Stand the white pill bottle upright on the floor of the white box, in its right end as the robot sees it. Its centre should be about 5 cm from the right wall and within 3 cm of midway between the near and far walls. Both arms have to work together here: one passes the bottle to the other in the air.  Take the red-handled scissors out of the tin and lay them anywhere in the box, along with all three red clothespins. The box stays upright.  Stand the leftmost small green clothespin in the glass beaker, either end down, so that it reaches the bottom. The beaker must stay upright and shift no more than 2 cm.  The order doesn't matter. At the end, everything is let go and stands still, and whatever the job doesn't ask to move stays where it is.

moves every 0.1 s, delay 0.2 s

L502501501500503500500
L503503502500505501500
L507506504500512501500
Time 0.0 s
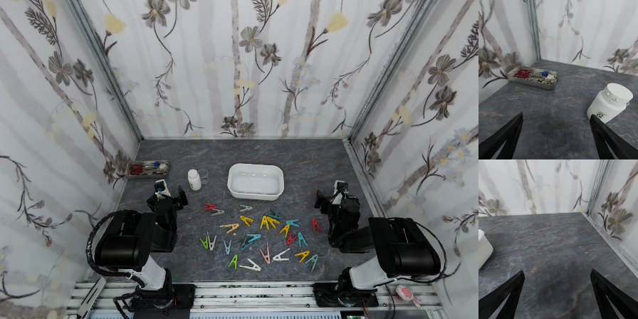C551 R598701370509532594600501491094 L430697371475524594596493528094

L511509505499518502500
L516509507500523503490
L521508508501527503490
L524507509502530503494
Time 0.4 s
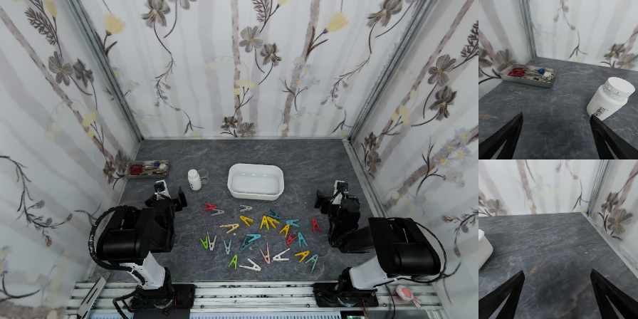C551 R598701370509532594600501491094 L430701372485527595598494518090

L525504511503531503500
L527501512504532503500
L528501511504532504500
L527504508504532504500
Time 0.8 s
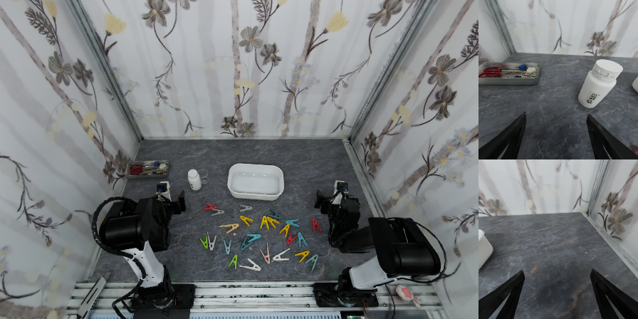C551 R598701370509532594600501491094 L435706374509530595600494493084

L525507506502531503500
L520508502501524502500
L519508500500521502500
L518510498499519502500
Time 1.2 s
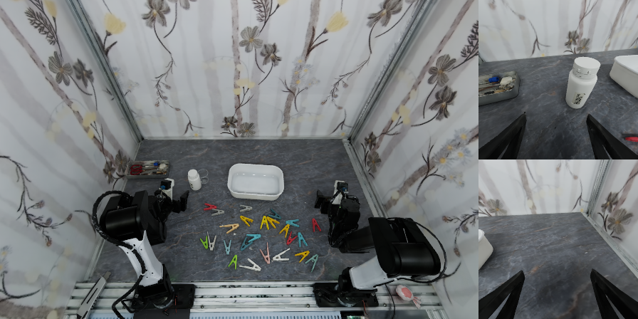C551 R598701370509532594600501491094 L439707377530527591595497470084

L515510500498518501500
L512510500498516501500
L511511499498515501500
L511512498498515501500
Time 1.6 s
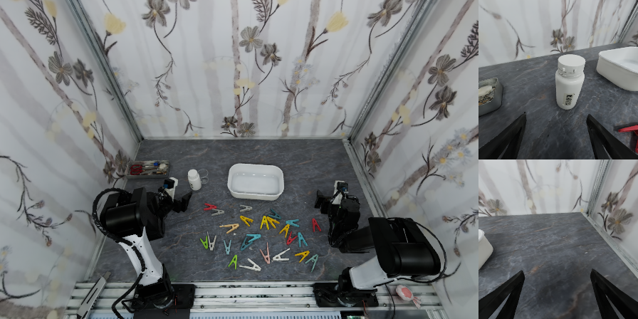C551 R598701370509532594600501491094 L443708379544527585589499454084

L511512498498514500500
L508509497498510500500
L506506496498507500500
L504505495498505500500
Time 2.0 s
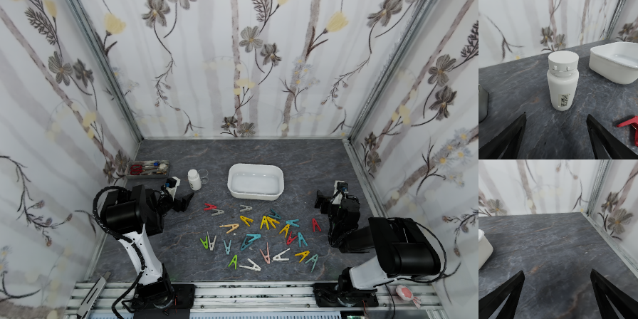C551 R598701370509532594600501491094 L446710379553529580583500444084

L502503497499503499500
L501501498
hold
hold
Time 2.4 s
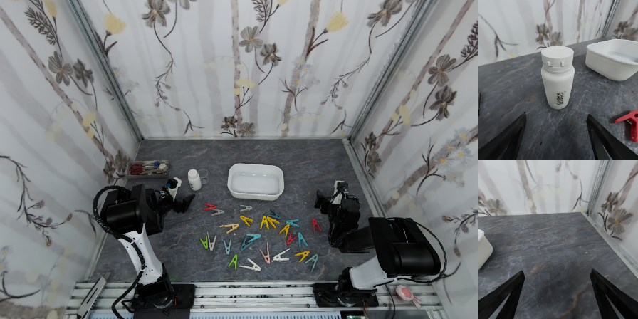C551 R598701370509532594600501491094 L447711378556530577581499442084

hold
L501502500
L501503500
hold
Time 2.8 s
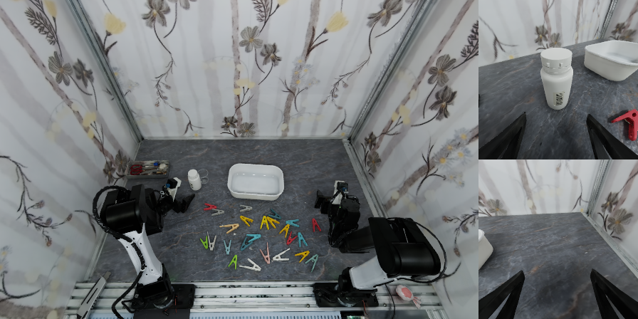C551 R598701370509532594600501491094 L447711378557529577580499440084

hold
hold
hold
L505501507
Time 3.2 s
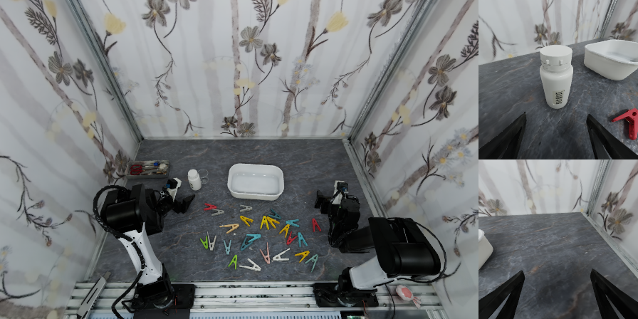C551 R598701370509532594600501491094 L447711378557529576580499440084

L509503513
L515504523
L521503529
L518500529
L513498526501496500500
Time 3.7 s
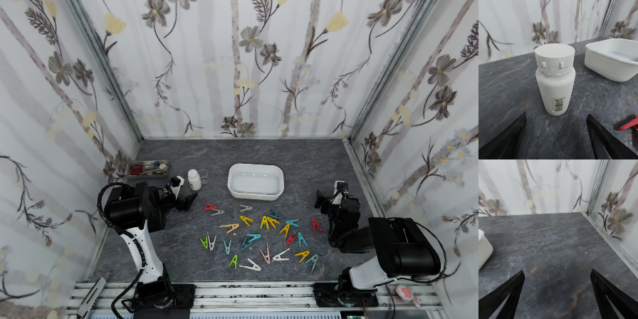C551 R598701370509532594600501491094 L450713382559530575579499439084

L506498519501496500500
L503498514500496500500
L501499509500496500500
L499499505500497500500
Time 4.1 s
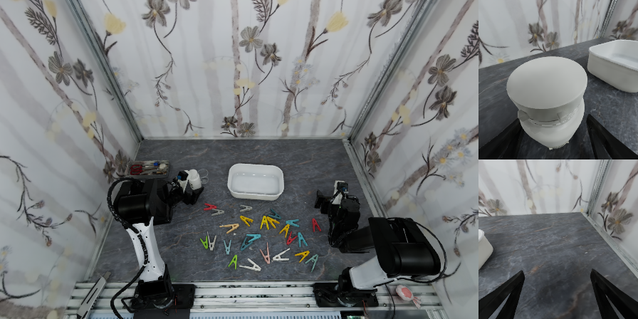C551 R598701370509532594600501491094 L456713389559529575579500438084

L499500503499497499460
L499500502499498499460
L499500502499498500466
L499500502500498500484
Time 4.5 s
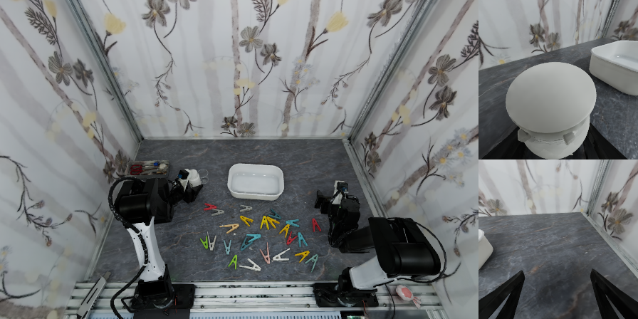C551 R598701370509532594600501491094 L456713391558529576579500439056

L499500502500498500485
L499500502500498500485
hold
hold
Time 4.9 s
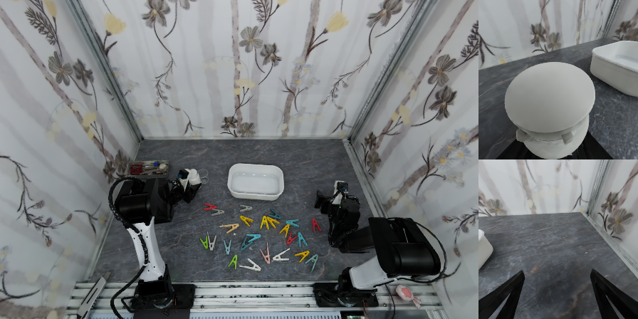C551 R598701370509532594600501491094 L456713391557529576580499440046

L500494500
L500488499
L499471498
L499455497
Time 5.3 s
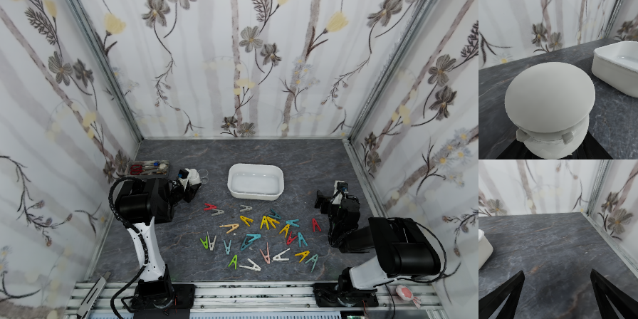C551 R598701370509532594600501491094 L455713391557530577581499441046

L499445497
L499446496
L499470495
L500487496497501499490
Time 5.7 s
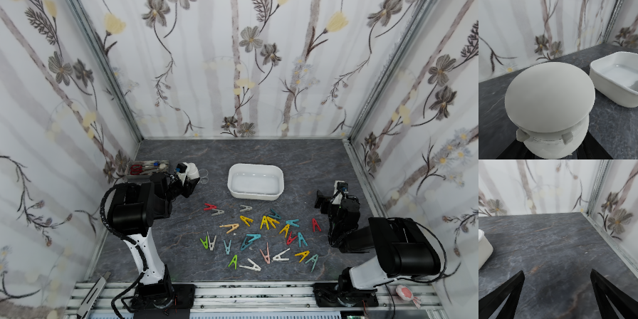C551 R598701370509532594600501491094 L455700391556528578581501441046

L500497496497501499490
L501496497
L501492498
L500491499
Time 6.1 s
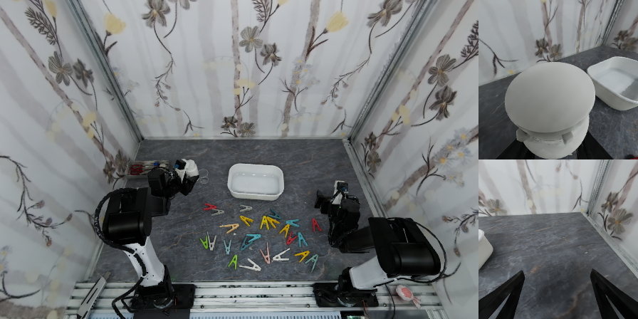C551 R598701370509532594600501491094 L455697391556530577581499441046

L500490500
L501490500503502500490
L500491500
L500494500
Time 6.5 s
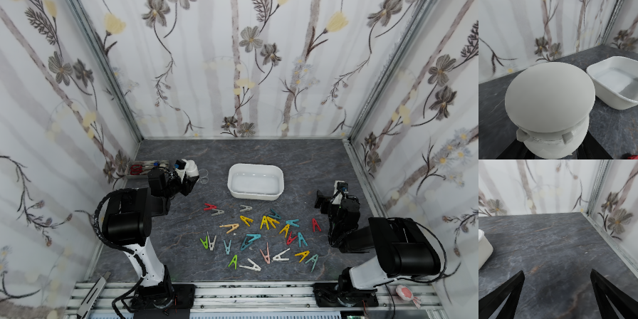C551 R598701370509532594600501491094 L456697390556531577581498441046

L499497500
hold
hold
hold
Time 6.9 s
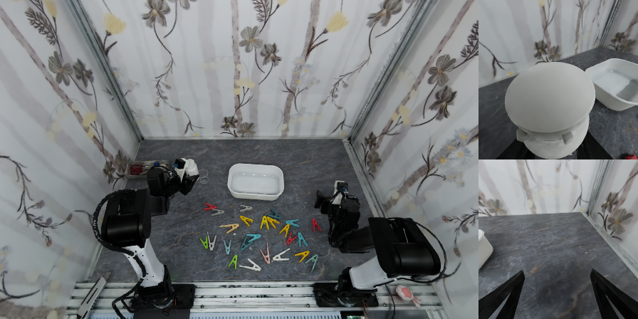C551 R598701370509532594600501491094 L456695390558529576580499440046

R497498501500497500500
R494496502499495499500
R485490505498488498500
R478483509498482497500
R472477512497477496500
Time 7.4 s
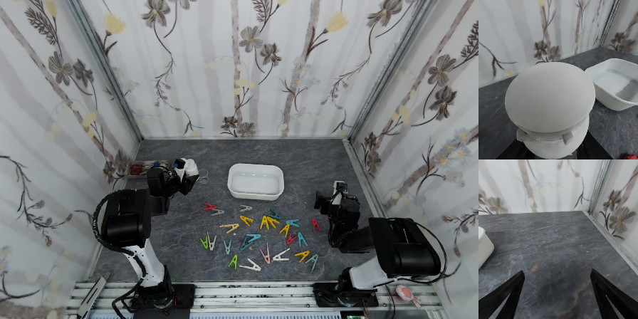C551 R597702370506534594600501493094 L456695390558529576580499440046

R468481510495474495500
R465486507493472495500 L501493500500502500490
R465490505492471495500 L501485500500505500490
R467491503492473495488 L509473499500510500490
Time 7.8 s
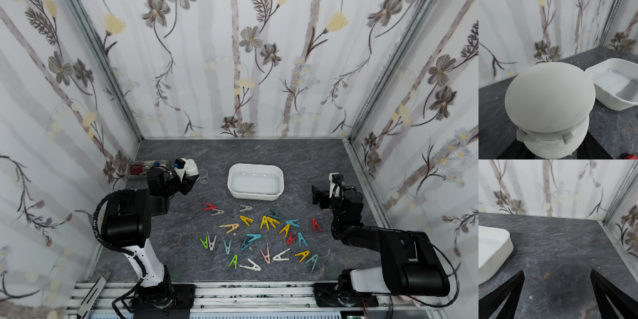C551 R590694374489534593599497513094 L456695390558529576580499440046

R470490502493475496488 L518465497500514500490
R473490500494478496493 L523467495498516500490
R475490500495479497500 L533481492496517500490
R475490500495480497500 L543496490494518500490
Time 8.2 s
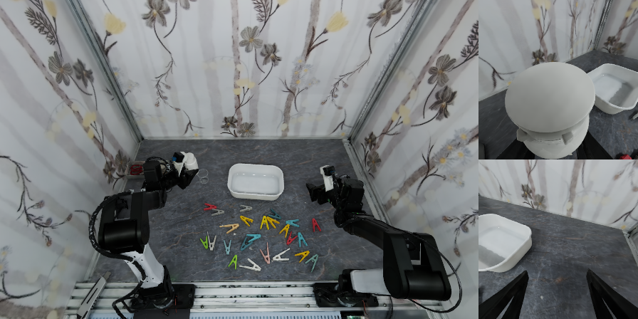C551 R581690377469541586593495536083 L457684392563527573575502434046

R475490500495479497500 L552504488494519499490
R481495499496484498500 L537507490495514499490
R481497498495484498500 L534509493495513500490
R479496498495483498500 L537514495495513500490
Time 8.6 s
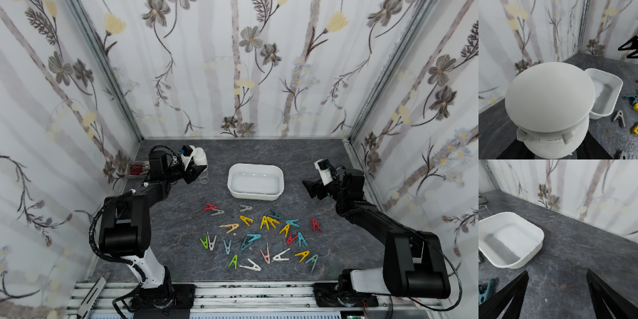C551 R575686379456544578585493552083 L469677390575527560562503422046

R476491501495481498500 L545515497495515500490
R480492499497485499500 L537516495495513500490
R479493497496484499500 L535515495495513500490
R478495496495483498500 L537514495496514500490
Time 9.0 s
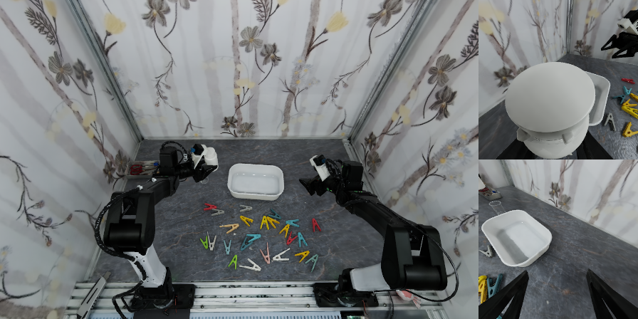C551 R570683381447548569576492564083 L483677389583528548549503413046

R475491500495481498500 L544513496496516500490
R479493498497484499500 L536515494495513500490
R479494495496484499500 L536516493495513501490
R478495494495483499500 L537515493495514501490
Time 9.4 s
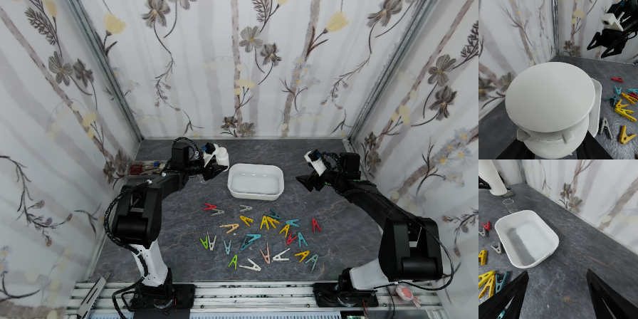C551 R565680383439552560567492574083 L494677389589528536537503407046

R475490497495481499500 L544515495496516501490
R480492496496484500500 L535516493495513501490
R480493493495484500500 L536518491494513501490
R479494492494483499500 L537518492494514501490
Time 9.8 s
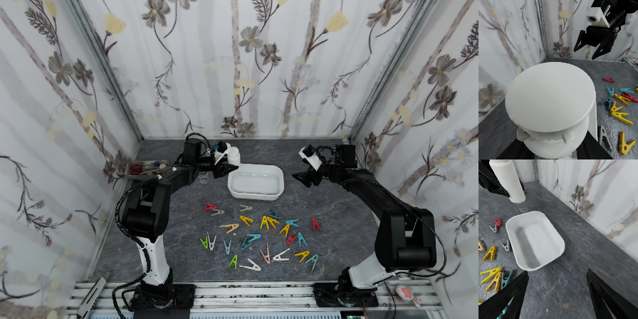C551 R561678384434554552557492582083 L504677389592528526526504404046

R476491495494481499500 L543517494495516501490
R480494493495484500500 L533518492494513501490
R481495491494484500500 L535519489494514502490
R481496490493484500500 L533518490494514502490
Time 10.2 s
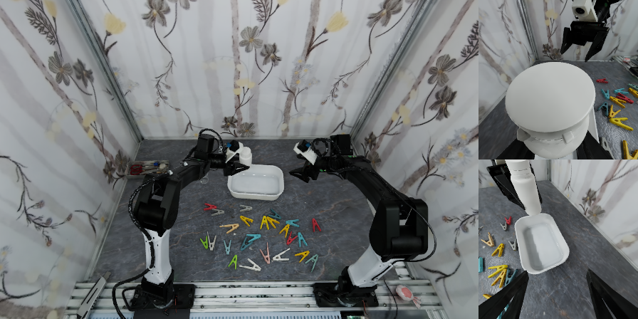C551 R556675386429557541545492589083 L515677389595528514513505401046

R480493493493484500500 L535517493494514502490
R481494490493485501500 L532520490493513502490
R486497487493488501500 L522522488492510502490
R487498487494490501500 L517522489492508502490
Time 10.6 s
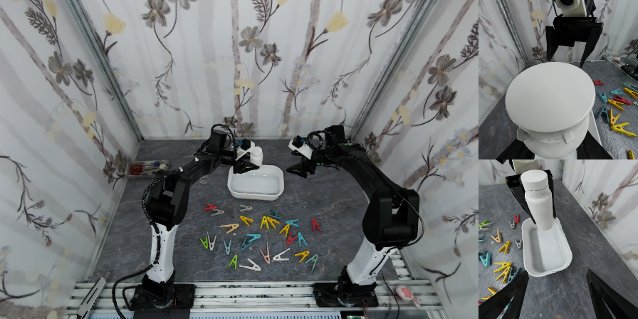C551 R552673387426560531534493594083 L526677389596528502501506400046

R488497489494491502500 L515520491493507502490
R488496491495491502500 L515518494494507502490
R489496492495492502500 L515518492494507502490
R490497491495493502500 L514519491494506502490
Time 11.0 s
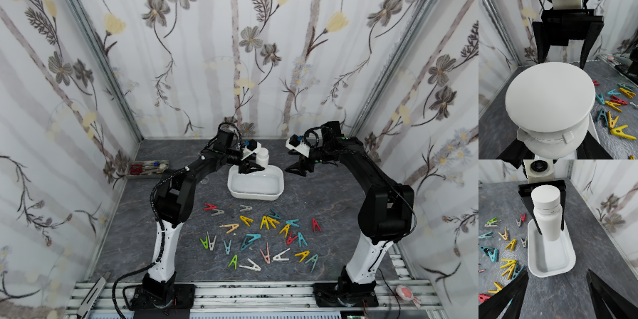C551 R549672387425562524526495596083 L531677388596529496494505400046

R490497491495493503500 L513520491493506502490
R489497491495493503500 L513520492493506502490
R489497492495494503500 L512520493493505502490
R490498492496495503500 L509520492493504502490
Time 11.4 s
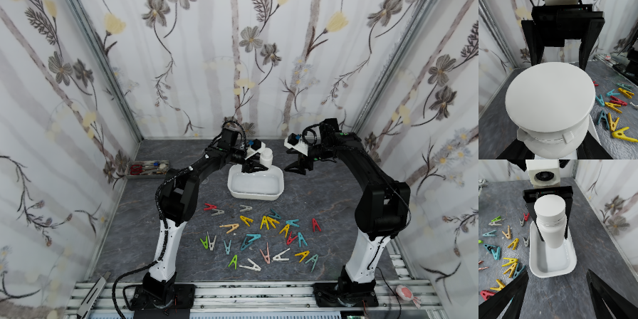C551 R548671387425563520522496597083 L534677388595529492489506401046

R492498491496496503500 L506519492493503502490
R493498492496496503500 L505518493494503501490
R494498493496497503500 L505518494494503501490
R494498493497497504500 L505518494494503501490
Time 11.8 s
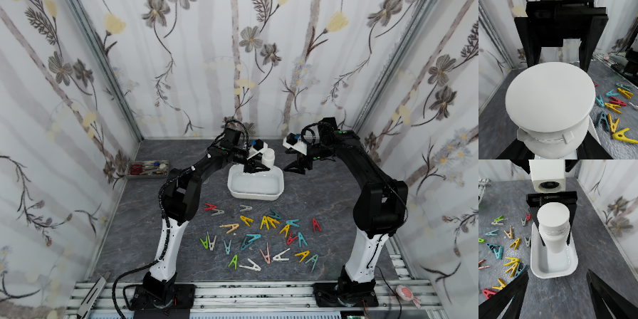C551 R547671386425564517520497598083 L536678387595530490488505401046

R494499494497497503500 L505518494494503501490
R496500495498498502500 L503516495495502501490
R498500497 L502510496497501501490
L500503498
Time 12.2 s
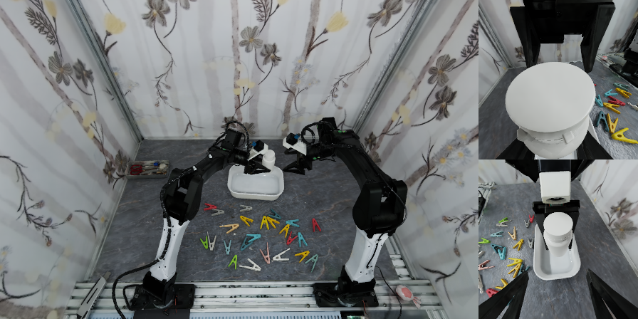C551 R546670385423562514517500598083 L537681386595530487486501401046

hold
hold
hold
R492502503
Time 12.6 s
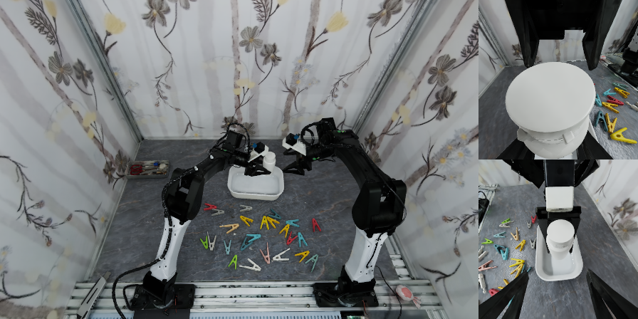C551 R545670384422562513517501599083 L537682386594530486485500401046

R483505506
R475506508
R475508509
R480507511
R486505512501503499500
R490504512501504499500
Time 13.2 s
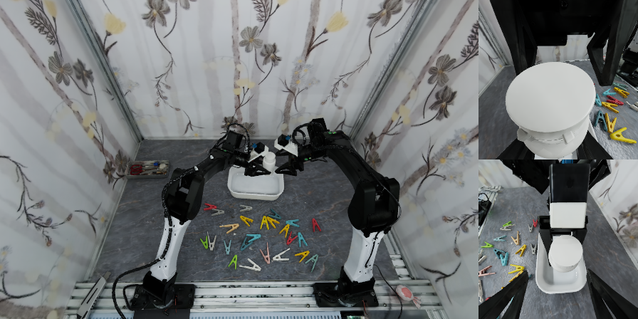C551 R536672384421561510513501599083 L537683386594530486485499401046

R492503511501504498500
R493502510501504498500
R493501510502503498500
R495502509502503498500
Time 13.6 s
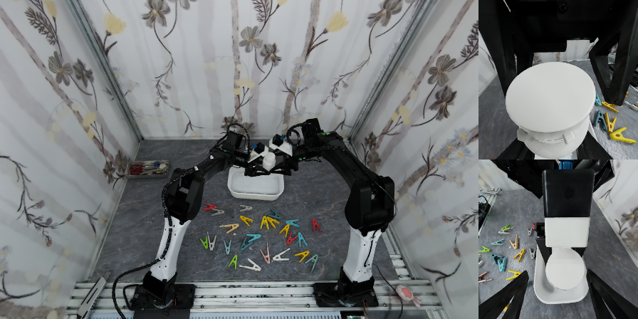C551 R533673385421560510514502599083 L537683386594530486485499401046

R496502509502503498500
R496502509501503497500
R497502509501503497460
R499501508501503497460
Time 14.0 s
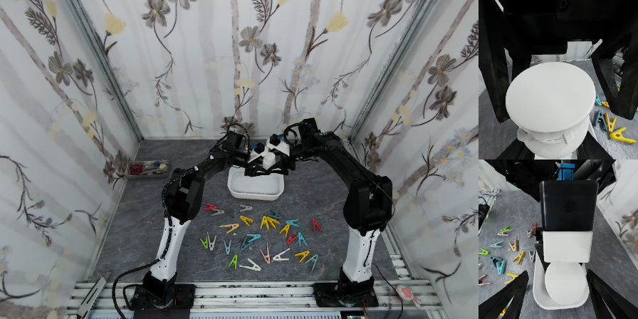C551 R530672386421560510514502599083 L537683386594530486485499401046

R502502506501503498467
R501502502499503498483 L500499502
R501502502499503498484 L500499502
R501502502499503498484 L500499502
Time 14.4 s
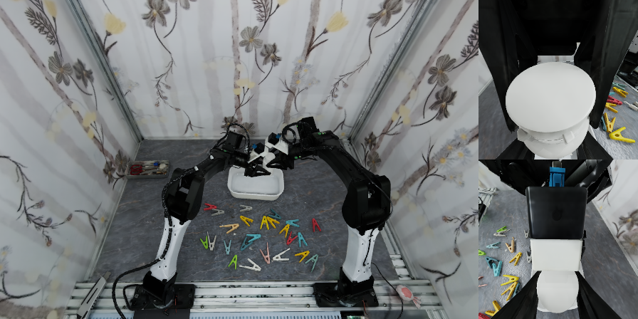C551 R530672387421560512514500599046 L537683385594529485484499401046

R501502502499503498490 L500499502
R501502502499503498490 L500499502
R501502502499503498490 L500499502
R502502502 L501499502
R502501502 L501498502
R502501502 L501498502
R502500502 L501498502
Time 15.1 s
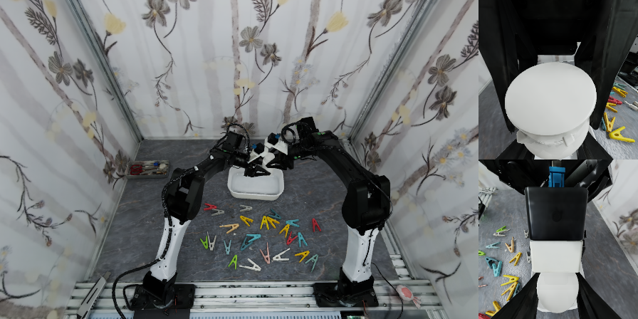C551 R530673387422561512515500599046 L537683385594530485484499401046

R502500501 L501498502
R502500501 L501497502
R502500501 L501497501
R502499501 L501497501
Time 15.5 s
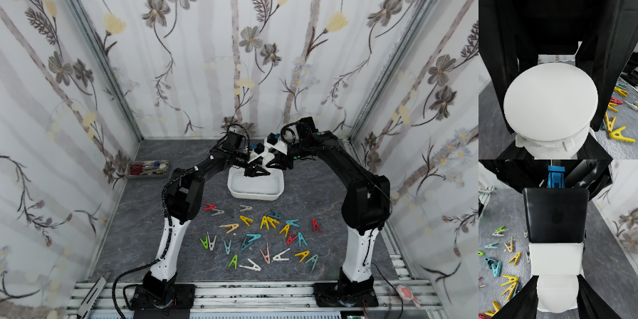C551 R530673388422562512516500599046 L537683385594530485485499401046

R502499500 L501497501
L501497501
L501497501
L501497501
L501497501
L501497501
L500498501
L500498501
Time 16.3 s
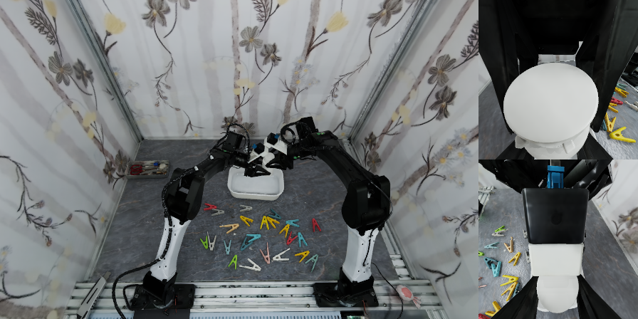C551 R530673388422562513516500599046 L537683385594530485485499401046

hold
L500498501
L500498500
L500498500
L500497500500500500528
L500497500500500500528
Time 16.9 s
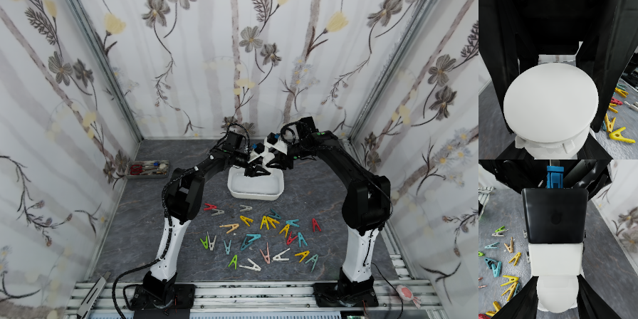C551 R530673388423562513516500599046 L537683385594530485485499401046

R499500499502497501490 L499497499500501499520
R498496499505494502490 L498501495
R497496498505494502490 L491504495498503500500
R497496498505494502490 L483506497498503500500
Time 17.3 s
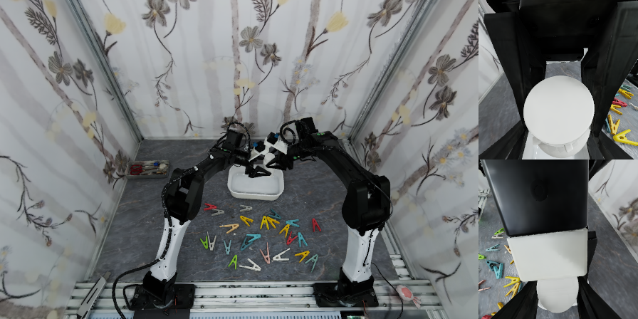C551 R530674388424563514522505598046 L537681387595530488487501401073

R498496499505495502490 L471506498497503500500
R498497499504496502490 L459504501497502500500
R499497499502497501490 L454503502497502500500
R499498500 L454502500496498500500
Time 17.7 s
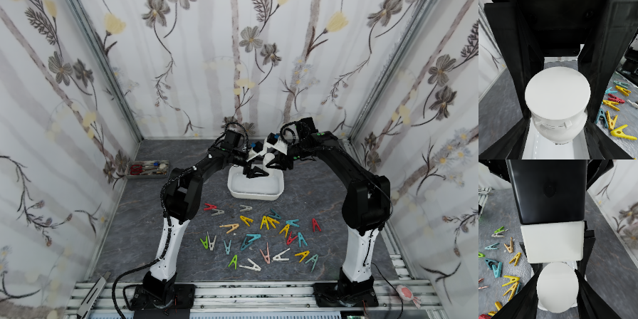C551 R530674388423563513518502598046 L533682387594531488487501401073

L456502498494495501500
L466504493494495501500
L465507496492491502500
L462513498490487503500
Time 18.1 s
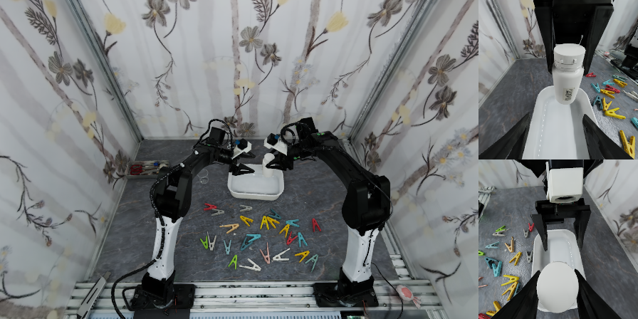C551 R530673387422562512516500599046 L517681391594532494494500400073

L467515500491488503500
L464513506491485504500
R500502501 L462513508491483504500
R500503501 L468514504491486504500
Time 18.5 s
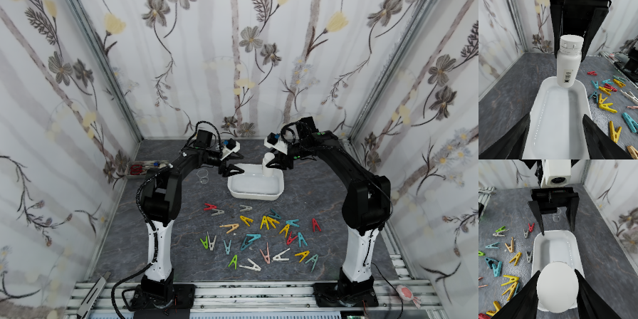C551 R530672387422562513516500599046 L508682391594534503505495400073

R500503501 L464513506491484504500
R500502501 L462514507491483504500
R500502501 L467515503491485504500
L463515505491484504500
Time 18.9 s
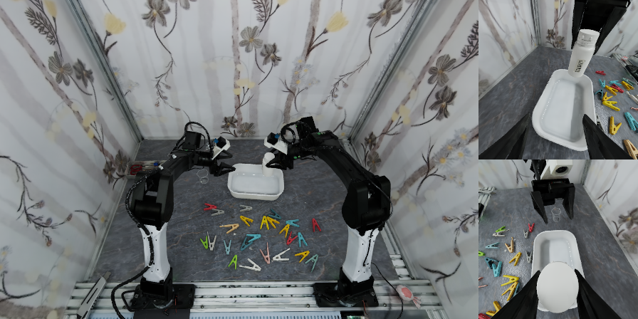C551 R530672387422562512516500599046 L497682394591538516522490403073

L461516505490483504500
L467516503491485504500
L463517504490484504500
L461517504490483504500
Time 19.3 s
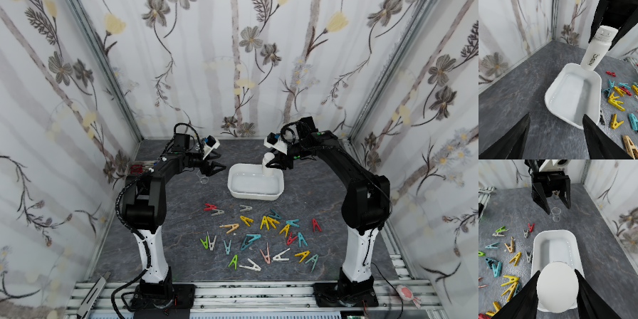C551 R530673388422562512516500599046 L484684396585543531541485410073

L466517502491485504500
L462517503490484504491
L460517503490483504491
L467517501490485503495
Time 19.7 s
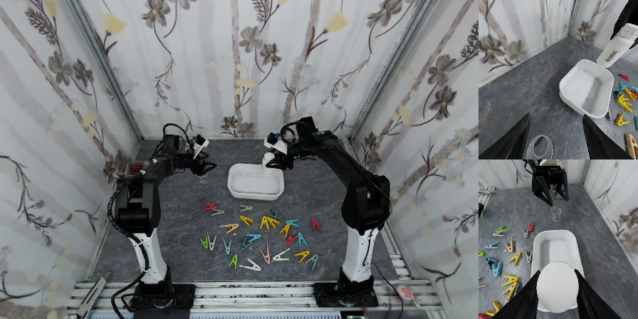C551 R530673388422562512516500599046 L474685399578548540554482417071

L463519500489483504500
L461520500488482504500
L466519499489485503500
L462520499488484503500
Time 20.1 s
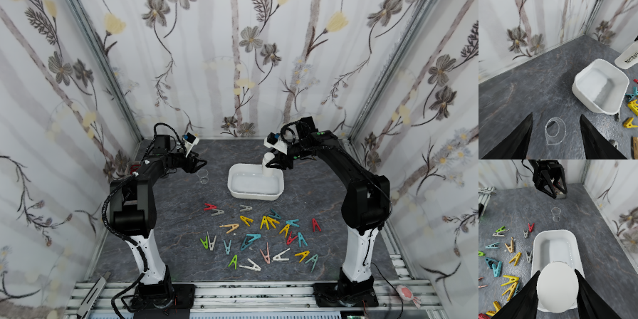C551 R530673388422562512516501599046 L463685402569552550567481428065

L460521499488482504500
L466519498489485503500
L462518499489483503500
L459517500489482504500
